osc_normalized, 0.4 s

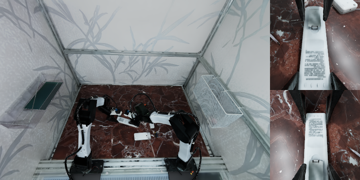R 303 29 46, 19 60 -78, 95 -32 -1, 36. L 335 131 15, -25 -73 -64, -95 31 2, 49. Camera -117 42 894, 66 -5 -75, -2 -100 5

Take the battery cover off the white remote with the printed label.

[0.000, -0.004, -0.038, 0.000, 0.000, 0.000, 0.25, 0.000, 0.000, 0.000, 0.000, 0.000, 0.005, 0.17]
